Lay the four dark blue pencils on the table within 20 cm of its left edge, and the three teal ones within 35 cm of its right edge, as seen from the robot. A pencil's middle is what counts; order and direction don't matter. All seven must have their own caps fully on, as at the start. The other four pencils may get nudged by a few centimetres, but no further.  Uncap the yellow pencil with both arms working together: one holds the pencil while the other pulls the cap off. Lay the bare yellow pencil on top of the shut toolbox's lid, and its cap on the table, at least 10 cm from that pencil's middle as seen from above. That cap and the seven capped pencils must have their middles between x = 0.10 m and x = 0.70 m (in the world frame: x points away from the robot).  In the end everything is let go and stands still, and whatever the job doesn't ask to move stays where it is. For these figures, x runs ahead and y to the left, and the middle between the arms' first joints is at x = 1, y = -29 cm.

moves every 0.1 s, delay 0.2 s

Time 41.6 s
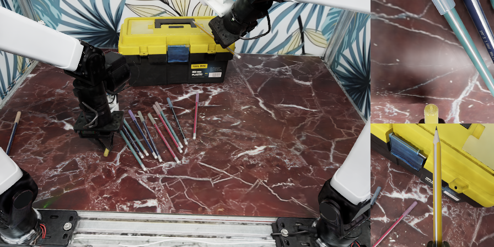C545 R522579415478575562569467565006 L455629357504600496600496497008

R480499575516471478496 L491508498500500505492
R483505564512475482496 L490508495499500506492
R488515545506482488496 L489508494499499506492
R491522531502487493496 L490507494499499506492
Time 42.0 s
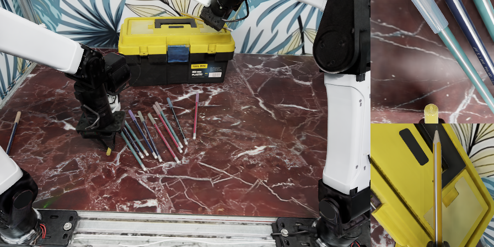C545 R518578439478570568543444571006 L456630358505600498600495496008

R494524514499491496496 L491505494499499505492
R495519507498493498496 L494503496499499503492
R495511504499495500496 L497502497
R495508503499496501496 L499501497
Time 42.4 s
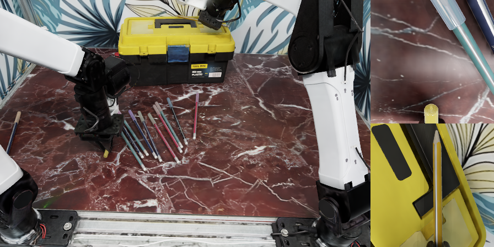C545 R517584448479570568530438572006 L453631358501600498600499496008

R495508503499496502496 L499500498
R495508503499496502496
R495508503499496502496
R495508503499496502496
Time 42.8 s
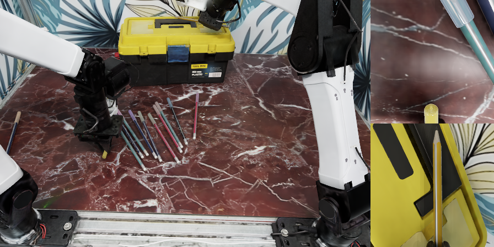C545 R517583448479570569530438572006 L453632357501600498600499496008

R496509503499497501496
R497508502
R499506501
R500502501
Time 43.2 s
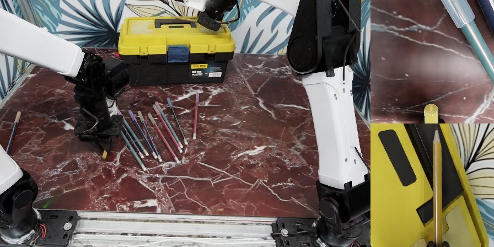C545 R515584449476569568528438573006 L453632357501600498600499497008

hold
hold
hold
hold
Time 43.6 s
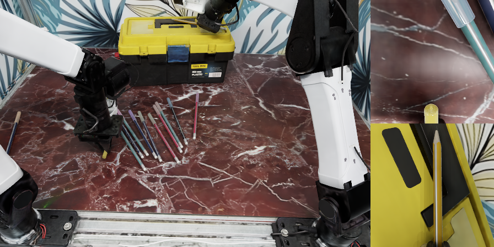C545 R515586449475570567528439574006 L453632357501600498600499497008

R501498500500500500516 L501500500500501500518
R501497500500500500516 L501500500500500500518
R504487492500500500512 L501488500500500500515
R507476485 L501476501
R518469459495505500500 L510466514500492500500
R529460434491509500500 L521459530502483499500
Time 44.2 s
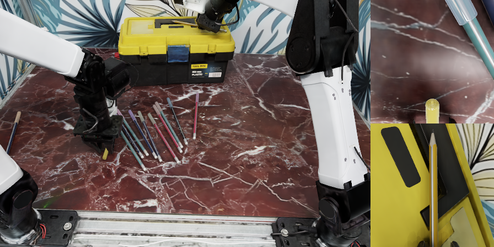C545 R515586449475570567528439574020 L452631356499600496600501497025

R539462414485516501500 L530470542502471499490
R542470407481522501500 L533486542499463500490
R542495405474527501500 L531503537496462501494
R543518403468531499500 L530509537497464501500
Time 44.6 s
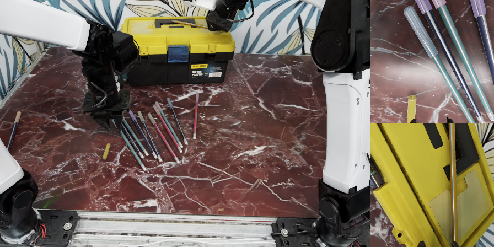C545 R524577429481577561535448578020 L461620370502600501598498518016

R544538405464533498513 L524515529499475500500
R545545406463534498512 L518521521500485500500
R542552414465534498507 L510519510500492500500
R537556421468533498500 L508515508501496499500
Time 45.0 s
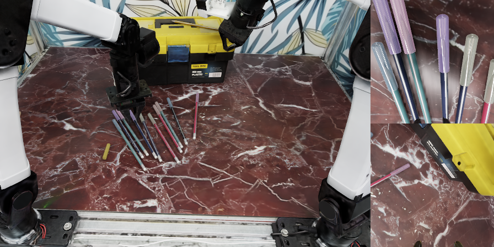C545 R534587402494593536557474578032 L469625379500600497589501545016

R528547439472530499500 L508507508503498498500
R521536454476527500500 L507503506503500498500
R511514473485519501500 L505503504
R506507481490512500500 L504502502
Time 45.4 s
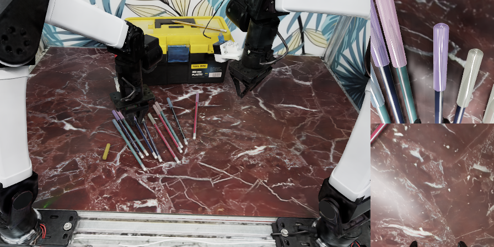C545 R543603384502600509575492566032 L470629380500600497588501548016

R504503485493507499500 L504503501
R504501485494504499500 L503503500
R505501486494503498500 L503503500
R505501486494502498500 L502502500
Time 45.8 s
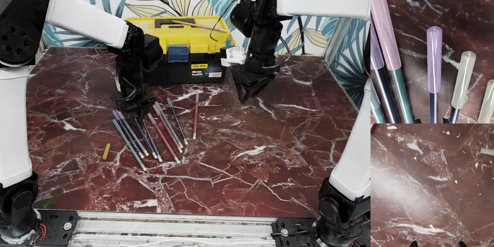C545 R544606382500600504582498557032 L470629381501600499588500548016

R505500488495501498500 L500502500
R504500491497501499500
R502500494
R501499498
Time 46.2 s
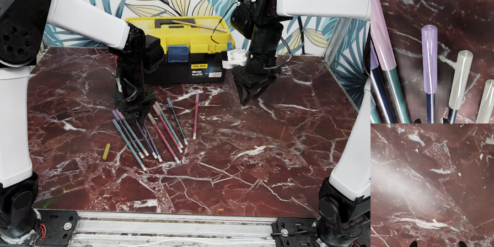C545 R545606379501600499583500555032 L471629381501600499588500547016

R500497500
R499496502
R499497502
R499497502
